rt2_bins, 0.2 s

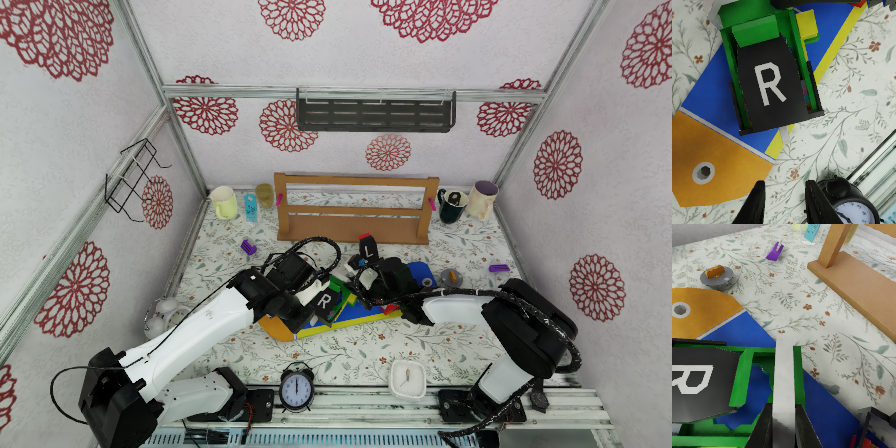R 293 13 94, 46 73 -51, 84 -54 0, 14. L 178 134 146, 22 -28 -94, -73 -68 3, 29. Camera -140 60 876, 64 -1 -77, 0 -100 1

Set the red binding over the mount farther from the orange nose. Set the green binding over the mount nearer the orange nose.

0 128 141 120 129 128 135 255 125 133 129 125 128 139 175
